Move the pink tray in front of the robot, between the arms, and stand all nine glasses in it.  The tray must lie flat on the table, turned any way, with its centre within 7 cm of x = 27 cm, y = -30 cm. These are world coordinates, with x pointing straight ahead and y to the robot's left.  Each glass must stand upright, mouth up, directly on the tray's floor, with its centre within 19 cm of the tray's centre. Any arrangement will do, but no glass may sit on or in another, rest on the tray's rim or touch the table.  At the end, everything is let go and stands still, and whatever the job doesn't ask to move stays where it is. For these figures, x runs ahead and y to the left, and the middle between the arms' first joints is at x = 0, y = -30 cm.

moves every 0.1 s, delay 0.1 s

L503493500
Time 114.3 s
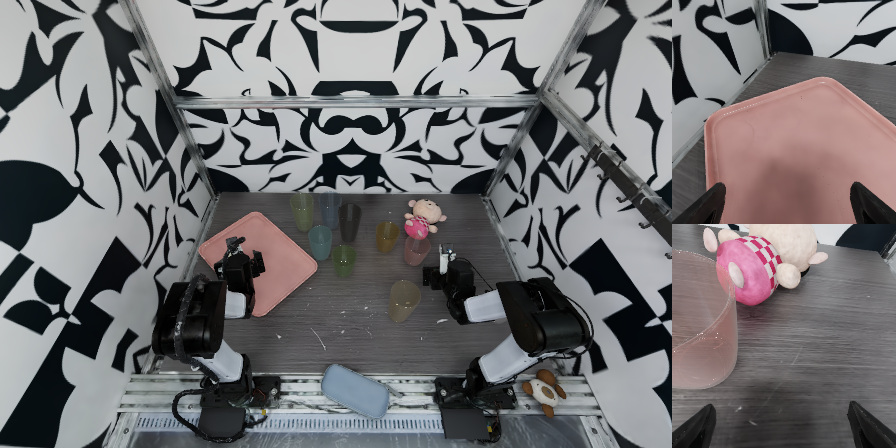C550 R594717382507550587599484501090 L427706380465535587593504536090

L507487499
L520480498
L529474497501499499500
L525478498
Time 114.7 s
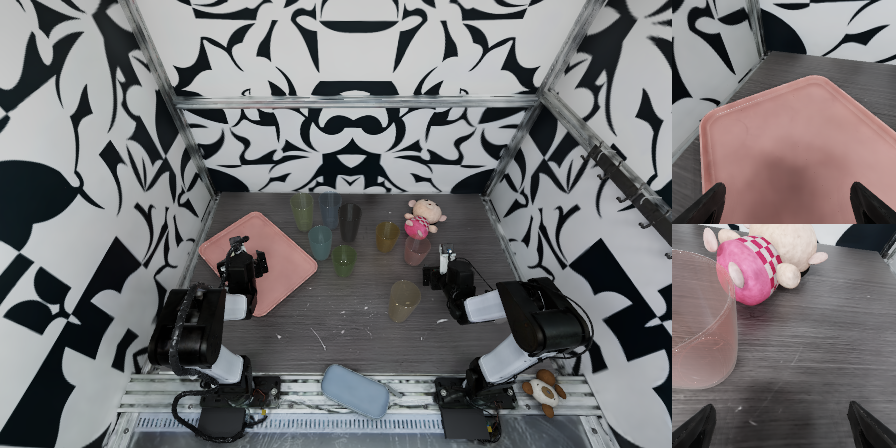C550 R594717382507550587599484501090 L434703379469536588595504532090

L524482497498496499500
L526486495496495498500
L532487493494495498500
L520488495496495498500
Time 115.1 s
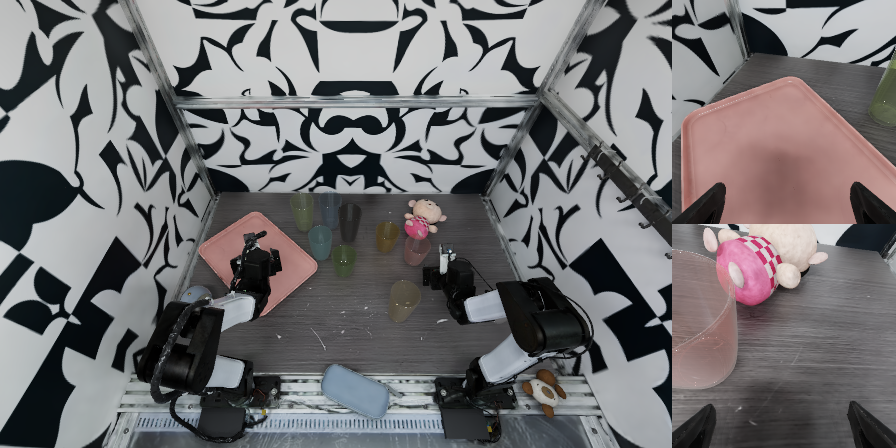C550 R594717382507550587599484501090 L447699378473539588596503529090

L517490494496494499500
L520493492495493499500
L532490492495495498500
L522489495497495498500
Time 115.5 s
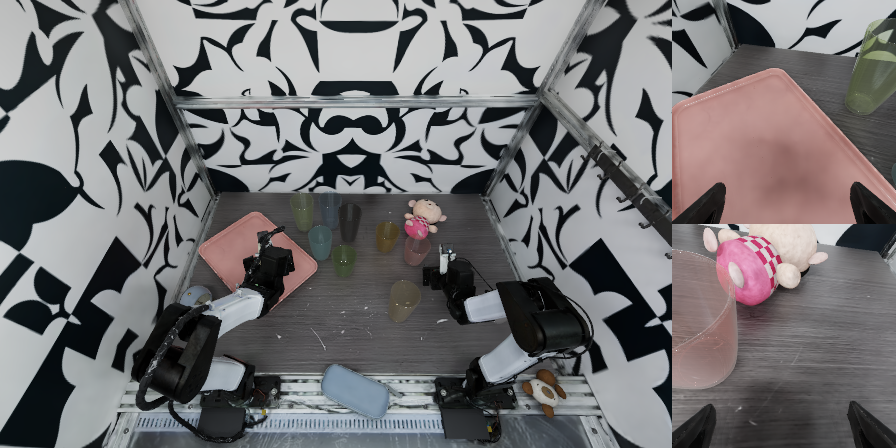C550 R594717382507550587599484501090 L458697377475545586596503527090

L518492494496494499500
L520496492494494500500
L532495492493496500500
L522495494495496500500
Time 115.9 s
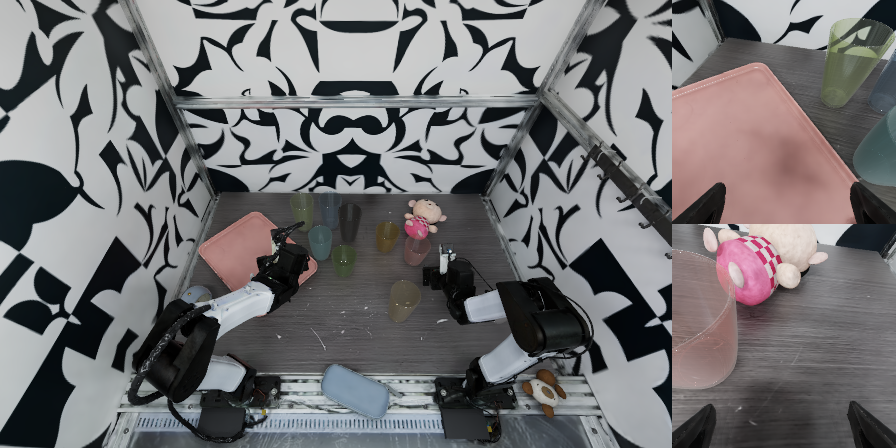C550 R594717382507550587599484501090 L469695375477549584597501526090

L519496493495494500500
L520497491494494501500
L530495492494495501500
L521495493496496501500
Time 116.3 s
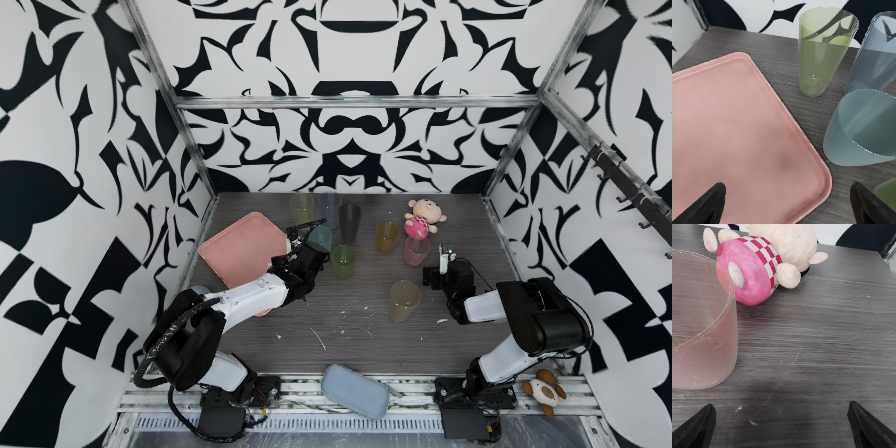C550 R594717382507550587599484501090 L480693374479554581597499525090

L518496493496495501500
L520497492495495502500
L530495493494496501500
L521495494496497502500
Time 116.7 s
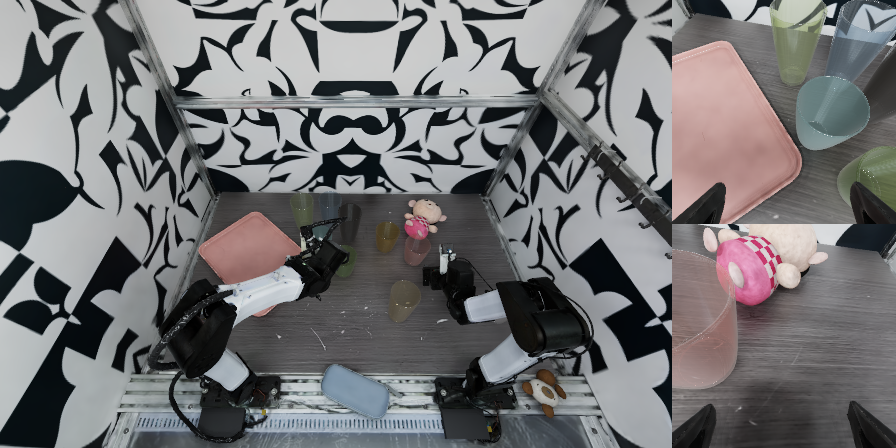C550 R594717382507550587599484501090 L491692372481559578597498525090

L518497493496496502500
L521499492495496503500
L531499494494497502500
L522498494496498502500
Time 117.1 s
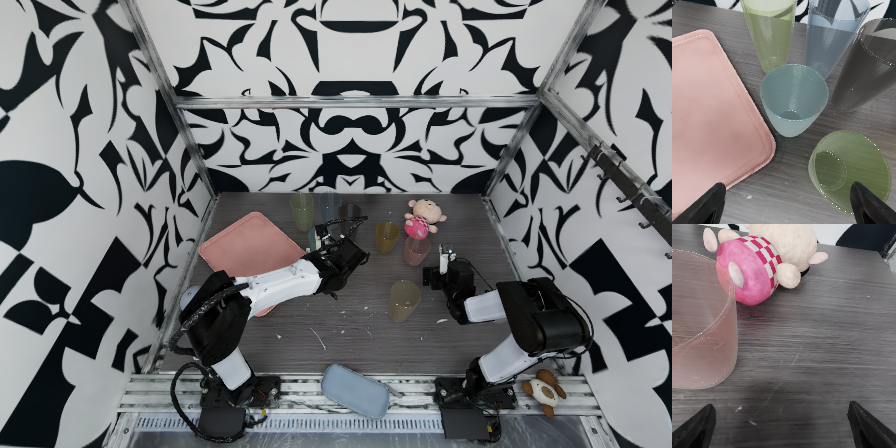C550 R594717382507550587599484501090 L502692371483563576597497524090

L515502495496497503500
L512505495495497503500
L517506498496498503500
L517506497496499502500
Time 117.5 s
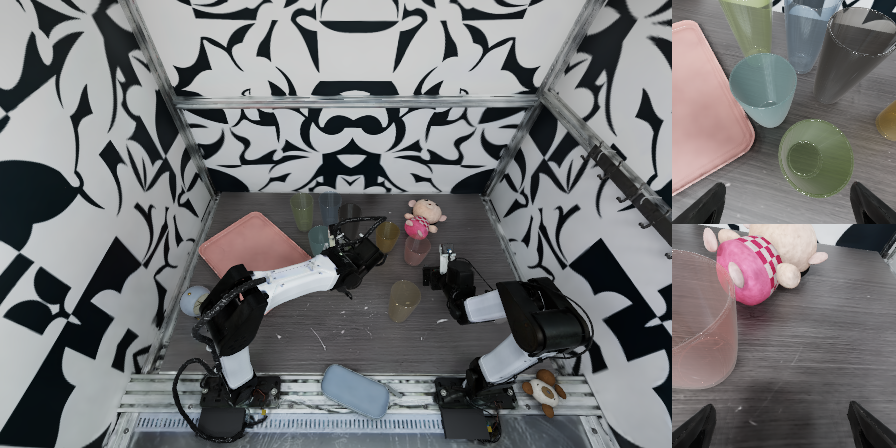C550 R594717382507550587599484501090 L509692370483565574597497525090

L512505496496499502500
L507504497497498502500
L504505498498498503500
L502506499498499503500
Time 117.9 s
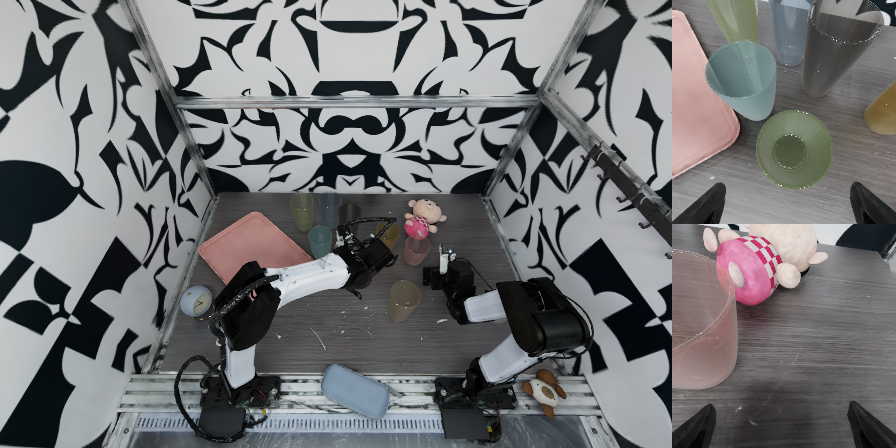C550 R594717382507550587599484501090 L513693370484567573597496525090

L502507500498499503500
L503507500498499503500
L504506501
L503505501
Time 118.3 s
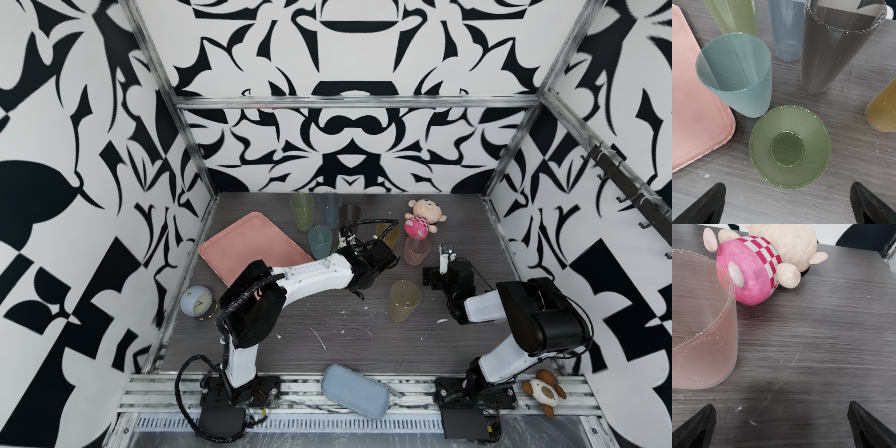C550 R594717382507550587599484501090 L515696370483568571597497526090

L501503500
hold
hold
hold
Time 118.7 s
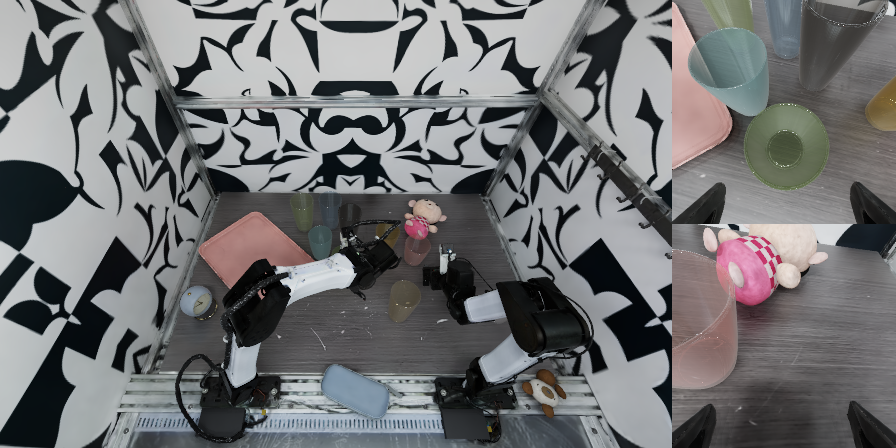C550 R594717382507550587599484501090 L516697371483568571597497526090

L498500499
L497501499
L496500499
L497499500
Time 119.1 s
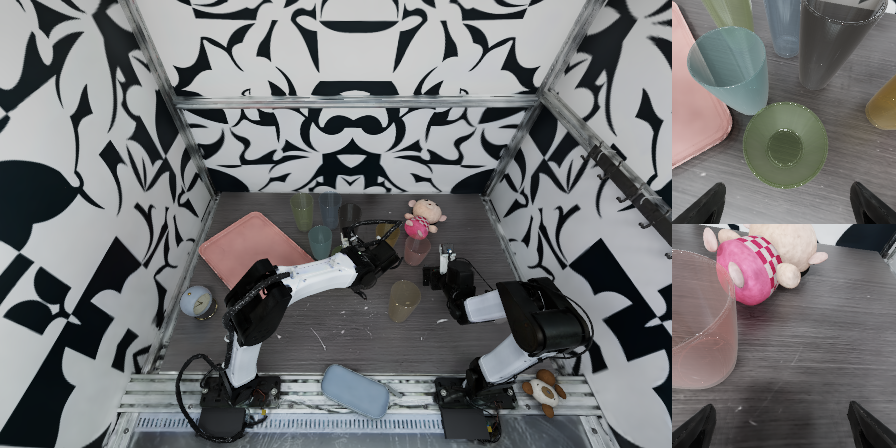C550 R594717382507550586599484501090 L516697370482569570597499526090

L498499501
L499498501
L499498501
L499498501
hold
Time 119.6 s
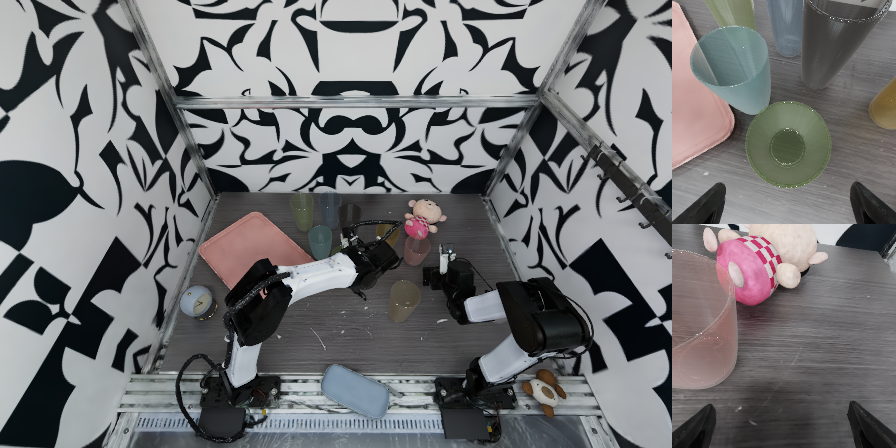C550 R594717382507550586599484501090 L515697370481569570597500526090

hold
hold
L501504503
L502509506
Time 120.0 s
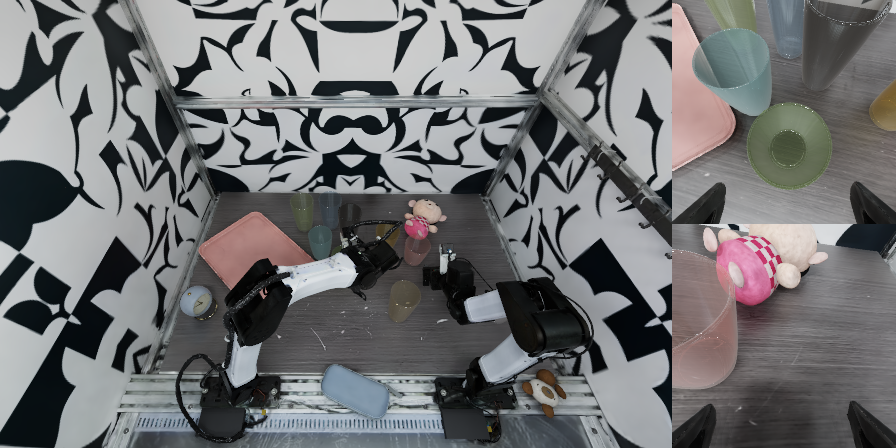C550 R594717382507550586599484501090 L515697370481568571596500526090

L502519514
L502527520
L500529528501501500500
L495527534
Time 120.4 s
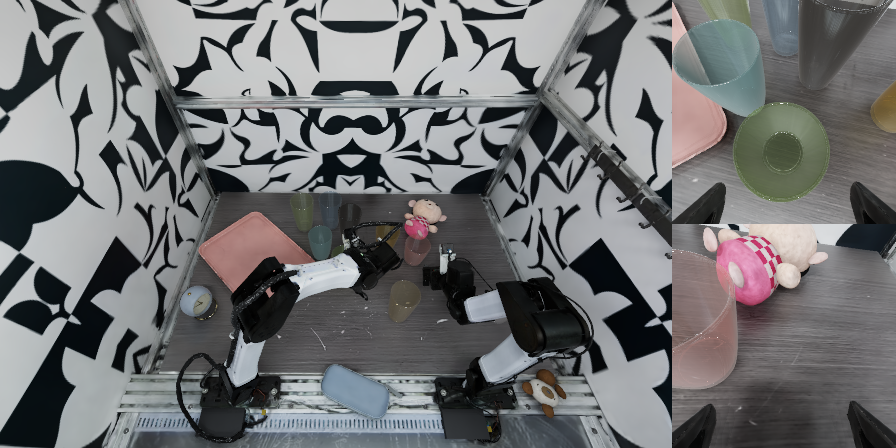C550 R594717382507550586599484501090 L517703374480568571596500527090

L493519533
L494513530500503499500
L494508522499504498500
L495505516498504498500
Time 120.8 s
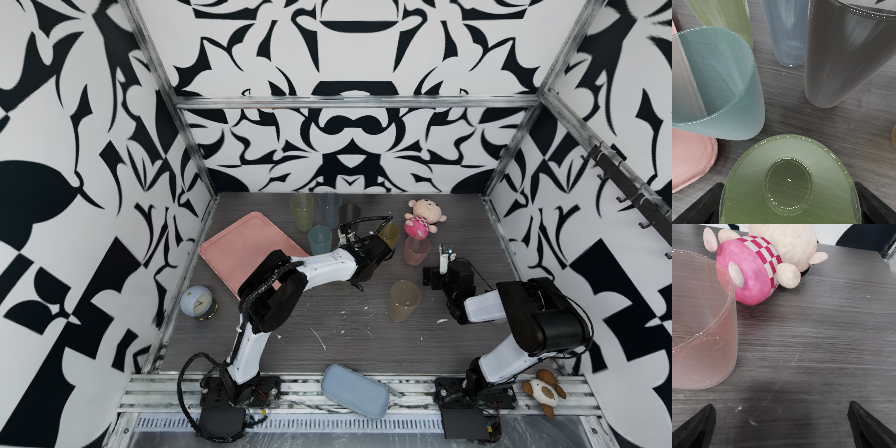C550 R594717382507550586599484501090 L513707383478566572596501528090

L497505509498504498500
L500506504498504498500
L501506501498503498500
L501506500498503498500
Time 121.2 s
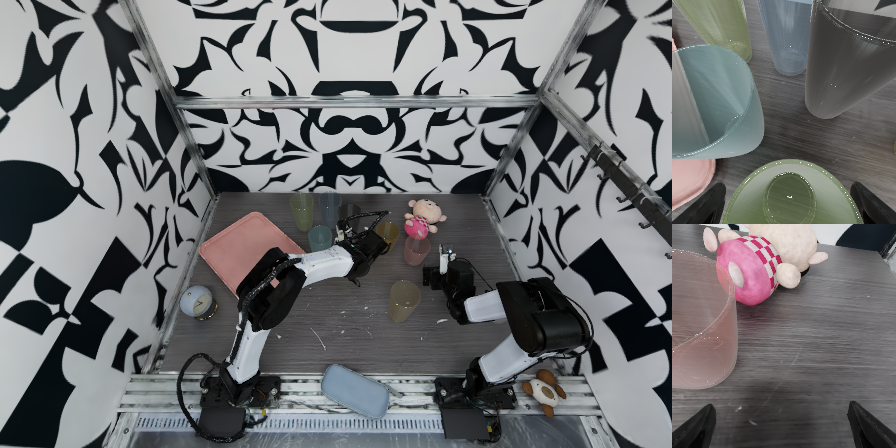C550 R594717382507550586599484501090 L512706386479566572596500527090

L500507499497503498500
L500507499497503498500
L499505500498502499494
L499502501499501499494
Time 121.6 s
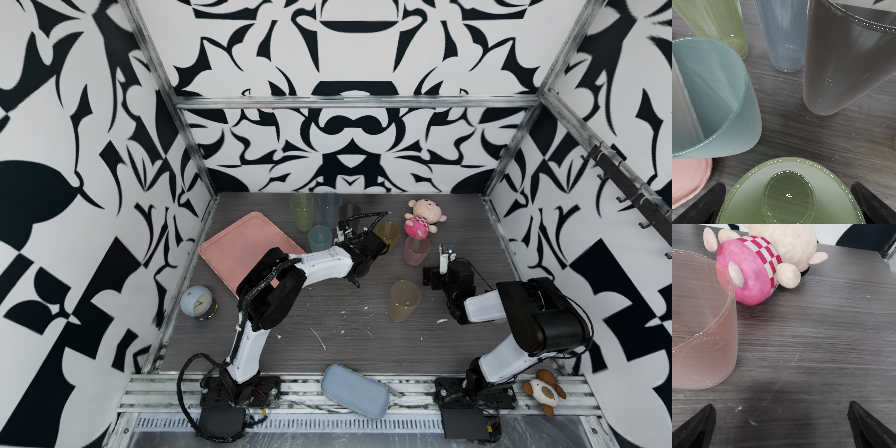C550 R594717382507550586599484501090 L512708385481567571597500526088

L500499501500501499489
L500498500500500499489
L498491497500500500489
L495484494500499500494
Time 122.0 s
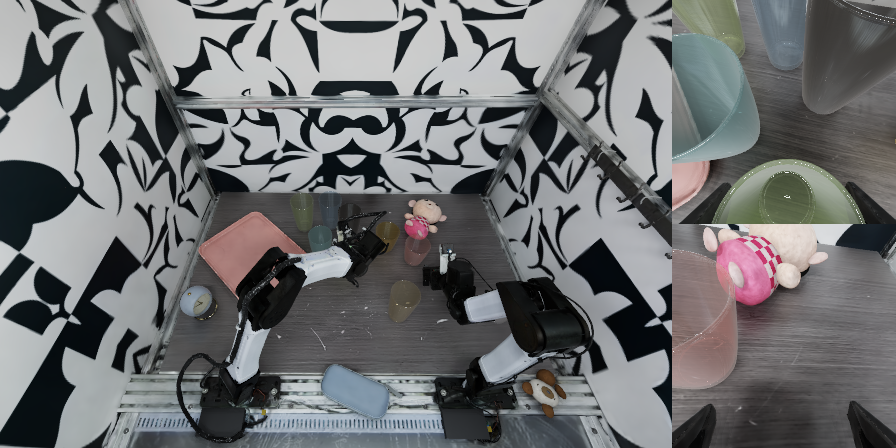C550 R594717382507550586599484501090 L512709386482568571597499525081

L491467487500500500494
L487451482500500500494
L479438478501500499504
L473435476
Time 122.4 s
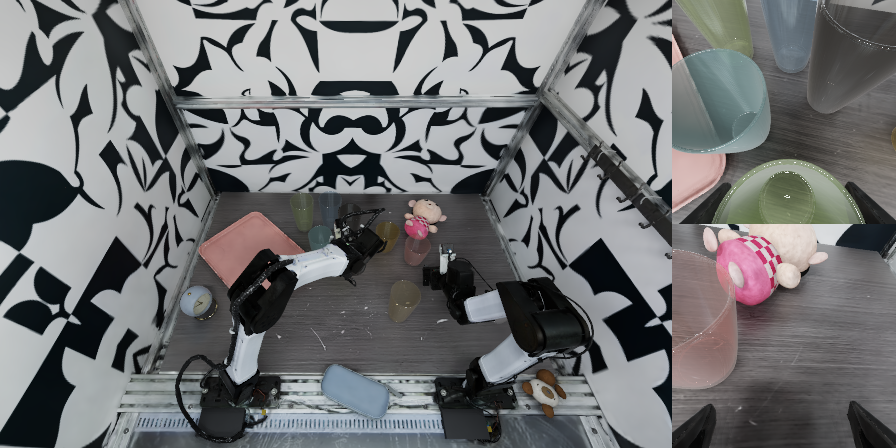C550 R594717382507550586599484501090 L509698382483568571597499524081

L463455479
L455477484499500503500
L451495489497500505500
L454501494497501504500
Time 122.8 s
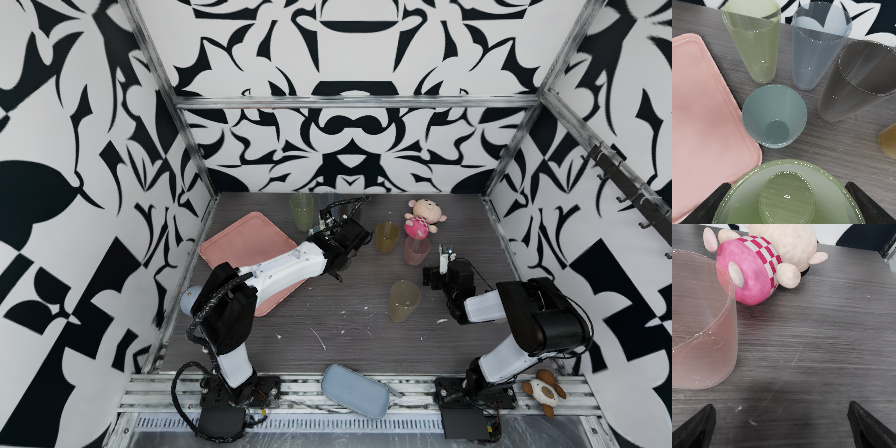C550 R594717382507550586599484501090 L496687377482568571597498526081

L459499497
L461497500502503499500
L475494503503503499500
L477494505504503498500
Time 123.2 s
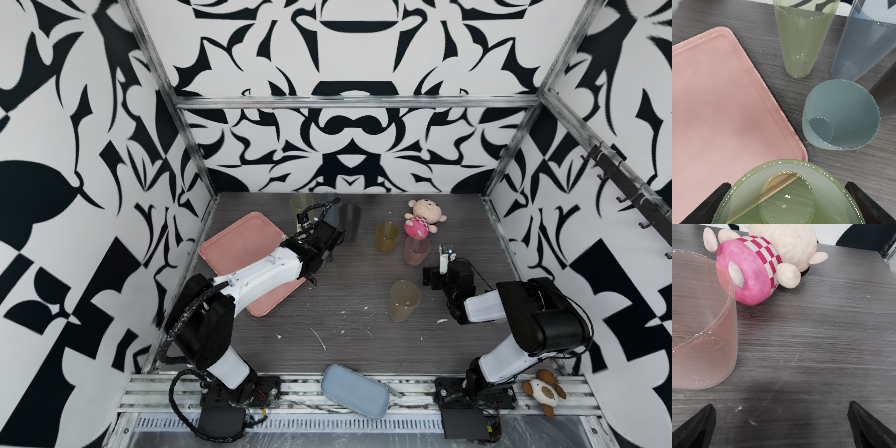C550 R594717382507550586599484501090 L482690375480570569597502526081

L475495506504504498500
L465498504504503498500
L475494505504503499500
L478492510505504498500
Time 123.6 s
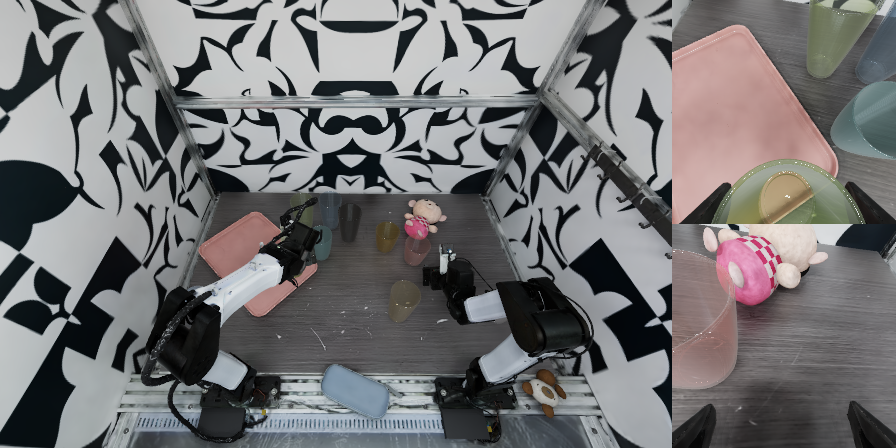C550 R594717382507550586599484501090 L469692374480571568597502526081

L476493514505504498500
L465497514504503498500
L476494512505503499500
L482493518505505499500
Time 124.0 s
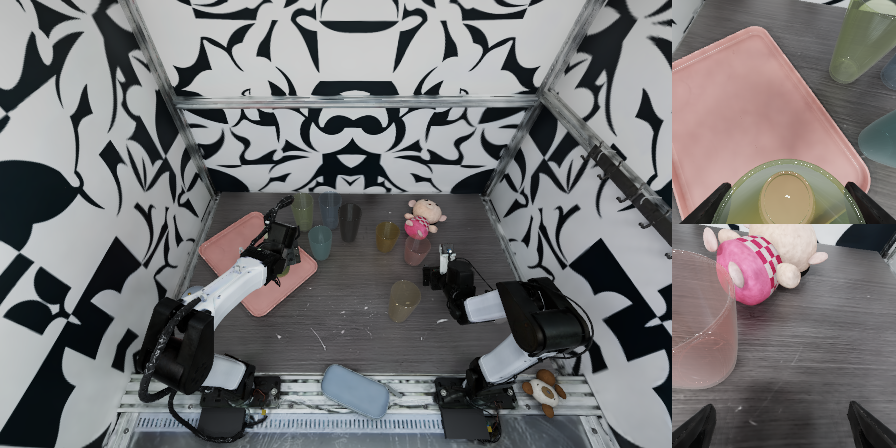C550 R594717382507550586599484501090 L457694376480571567596502526081

L482492525506505499500
L473494531506504498500
L480495527505503499500
L484497530504505499500
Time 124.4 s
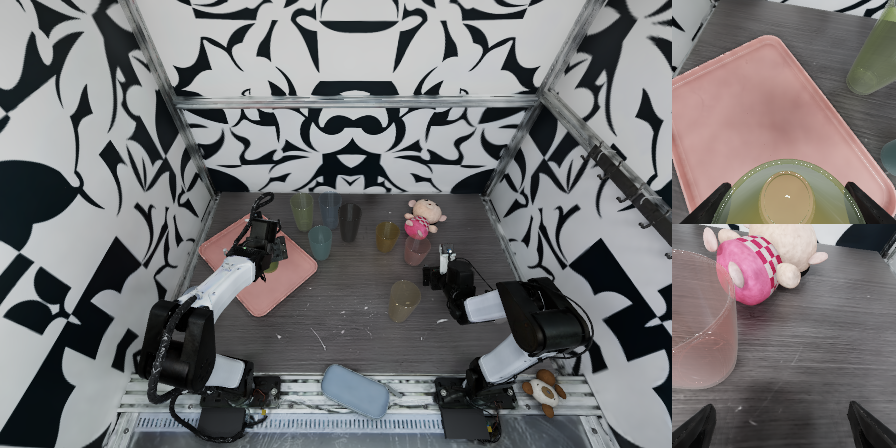C550 R594717382507550586599484501090 L449695380481571568597501526081

L484494535505506499500
L476491543507505499500
L482485538508503499500
L484483540509504500500
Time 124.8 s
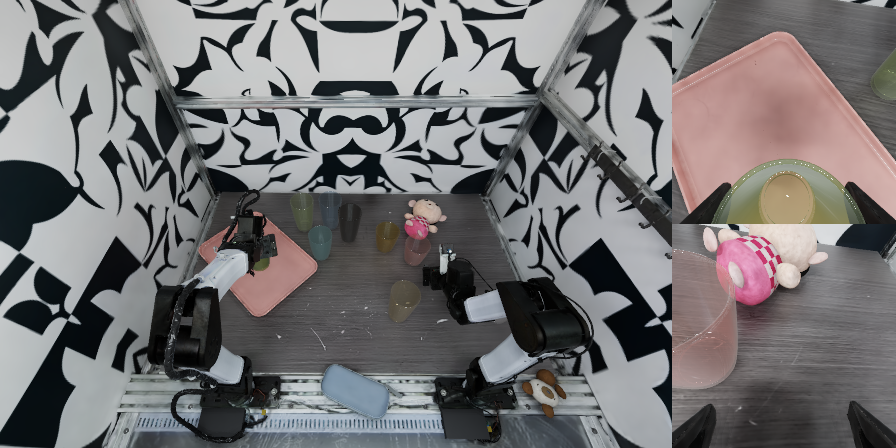C550 R594717382507550586599484501090 L440699387483573566597501524081

L483483542509505500500
L474486546508504500500
L479486538508503500500
L483486536508503500500
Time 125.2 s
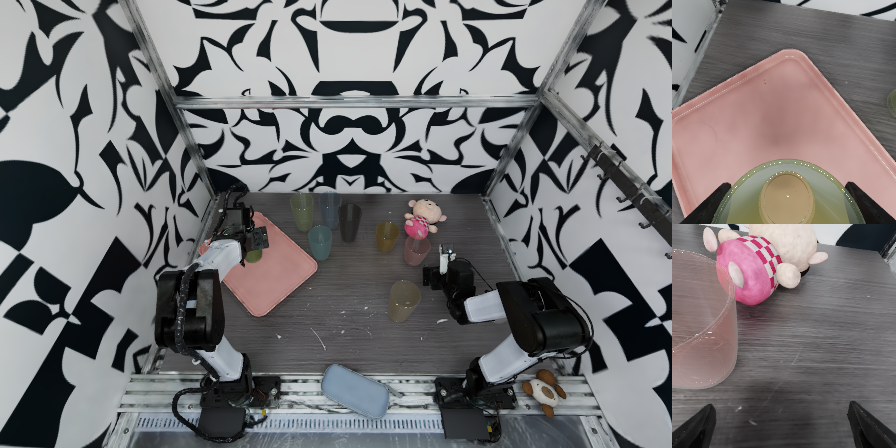C550 R594717382507550586599484501090 L432700395484573567597501523081

L486485535508504500500
L484485536508503500500
L484485533508502500500
L487485529507502500500
